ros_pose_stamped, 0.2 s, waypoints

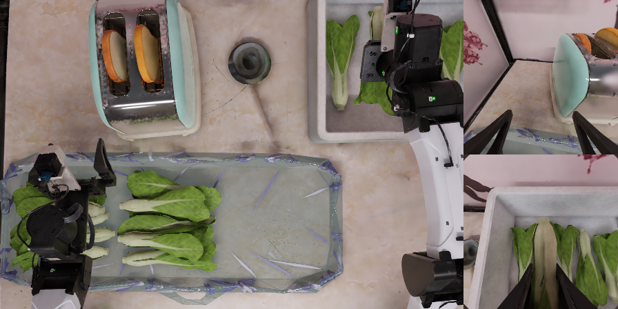R 601 -243 135, 56 3 -83, 3 -100 -2, 32. L 410 328 145, 93 9 -36, 10 -99 2, 94. Camera 366 10 953, 4 3 -100, 0 -100 -3
right_pose: {position: {x: 0.6011, y: -0.2433, z: 0.1353}, orientation: {x: -0.955, y: -0.014, z: -0.295, w: 0.013}}
right_gripper: {position: 0.0323}
left_pose: {position: {x: 0.4098, y: 0.3280, z: 0.1451}, orientation: {x: -0.825, y: -0.047, z: -0.564, w: 0.021}}
left_gripper: {position: 0.0940}

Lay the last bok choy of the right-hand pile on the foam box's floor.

right_pose: {position: {x: 0.6084, y: -0.2518, z: 0.0761}, orientation: {x: -0.957, y: 0.000, z: -0.291, w: 0.003}}
right_gripper: {position: 0.0269}
left_pose: {position: {x: 0.4098, y: 0.3281, z: 0.1453}, orientation: {x: -0.824, y: -0.047, z: -0.564, w: 0.021}}
